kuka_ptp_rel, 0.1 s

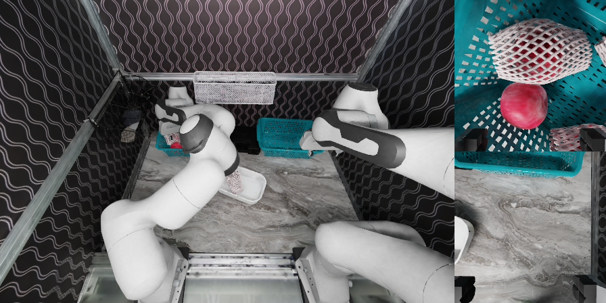R joints 0 -37 0 -158 -1 120 46, 329 -310 319, -2 -1 -100, -2 -100 1, 78. L joints -54 66 68 -99 -52 107 41, 607 330 121, -23 14 -96, 54 -81 -25, 75. Camera -124 61 886, 63 0 -78, 0 -100 0

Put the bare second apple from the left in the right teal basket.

L: PTP_REL {A1 0.04, A2 1.32, A3 -0.52, A4 -0.04, A5 0.37, A6 0.95, A7 -0.34}
L: GRIP(78.0)
